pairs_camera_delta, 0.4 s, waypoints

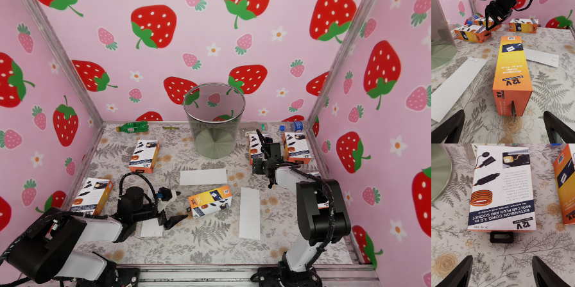R 215 94 971, 2 -1 100, 100 2 -2, 71. L -135 235 837, 87 -5 49, 36 74 -56, 94. Camera 885, 0 -63 -77

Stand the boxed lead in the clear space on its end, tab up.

R: position x=+0 y=+0 z=+0 grip=+1 | L: position x=+0 y=+7 z=+2 rotation rx=-1.9 ry=+1.3 rz=+0.9 grip=+1
